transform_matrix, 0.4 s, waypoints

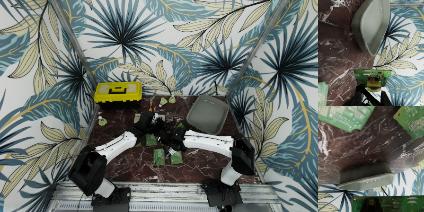R 243 -118 137, 50 -37 -78, 75 63 18, 7. L 300 -34 196, 26 -86 -44, 19 -40 90, 23. Camera -93 67 887, 63 -6 -78, -9 -100 1
right matrix: -0.431 0.752 0.499 0.243 0.677 0.635 -0.372 -0.118 -0.597 0.177 -0.782 0.137; gripper: 0.007
left matrix: 0.947 0.187 0.263 0.300 0.318 -0.402 -0.859 -0.034 -0.055 0.897 -0.440 0.196; gripper: 0.023

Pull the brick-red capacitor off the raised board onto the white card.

right matrix: -0.439 0.735 0.517 0.238 0.641 0.659 -0.392 -0.127 -0.629 0.160 -0.761 0.149; gripper: 0.000
left matrix: 0.976 0.123 0.180 0.279 0.214 -0.386 -0.897 -0.071 -0.041 0.914 -0.403 0.200; gripper: 0.022
